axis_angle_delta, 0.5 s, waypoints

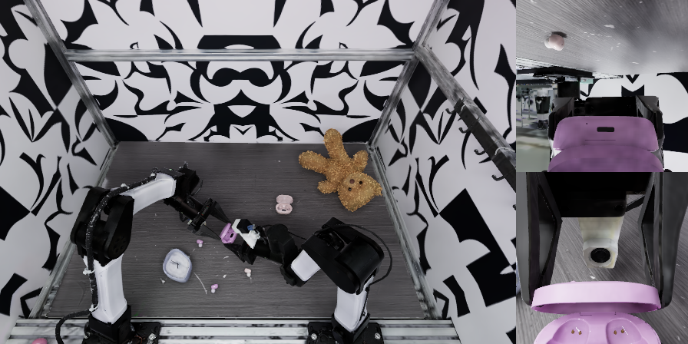R 260 14 83, 41 88 -26, 91 -42 0, 58. L 274 45 111, -38 -80 -45, 90 -44 2, 59. Camera -116 -61 891, 62 -1 -78, 0 -100 1

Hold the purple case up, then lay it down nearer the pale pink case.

right position: -0.2 0.0 -0.2; rotation: -0.15 0.95 0.28 0.4; gripper: 4.7
left position: 0.0 0.2 -0.1; rotation: 0.88 0.48 0.03 0.7; gripper: 7.4
